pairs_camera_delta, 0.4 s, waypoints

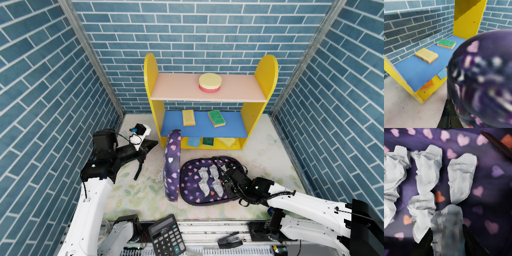R 186 287 729, -15 25 96, 96 -20 20, 39. L -153 63 609, 71 -24 66, 65 58 -49, 0. Camera 798, 1 -64 -77

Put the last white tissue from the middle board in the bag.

R: position x=+5 y=+5 z=+3 rotation rx=+1.0 ry=+2.1 rz=+0.0 grip=+19 | L: rotation rx=-0.1 ry=+0.0 rz=+0.0
